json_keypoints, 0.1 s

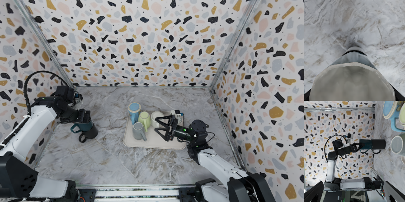R 263 -96 228, 34 94 0, -1 0 -100, 94. L 330 308 167, 31 1 -95, 1 -100 0, 84. Camera -59 -55 792, 64 -2 -77, -1 -100 2
{"right": {"points": [222.0, -208.8, 228.7, 263.6, -96.0, 285.2, 262.1, -95.9, 171.3]}, "left": {"points": [292.6, 307.8, 281.0, 330.6, 256.7, 166.9, 329.7, 360.2, 167.2]}}

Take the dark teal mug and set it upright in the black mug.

{"right": {"points": [222.0, -208.8, 228.7, 263.6, -96.0, 285.5, 262.0, -96.0, 170.9]}, "left": {"points": [294.8, 308.9, 276.1, 334.6, 277.1, 163.1, 333.9, 339.6, 162.5]}}
